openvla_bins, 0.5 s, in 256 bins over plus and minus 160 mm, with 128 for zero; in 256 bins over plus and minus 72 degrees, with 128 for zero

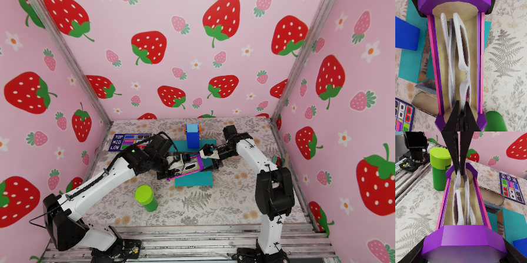R 16 141 804, -88 39 26, -26 -86 44, 80. L -107 164 766, 36 33 87, 21 88 -42, 6. Camera 900, -2 -65 -76

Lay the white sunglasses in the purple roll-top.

128 128 128 128 128 128 102 125 137 141 128 131 126 0
